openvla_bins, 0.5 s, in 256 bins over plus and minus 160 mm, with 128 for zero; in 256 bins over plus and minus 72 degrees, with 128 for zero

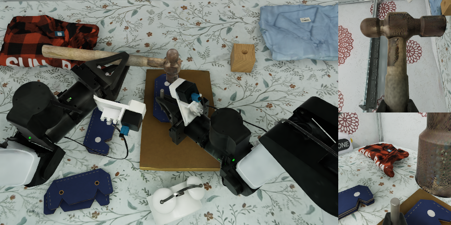R -13 -27 707, -72 -56 41, 70 -62 36, 7. L -88 -96 611, 67 -68 29, -2 38 93, 23. Camera 696, 1 -48 -88

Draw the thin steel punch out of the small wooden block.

125 130 127 128 128 127 0 130 129 128 128 128 129 0
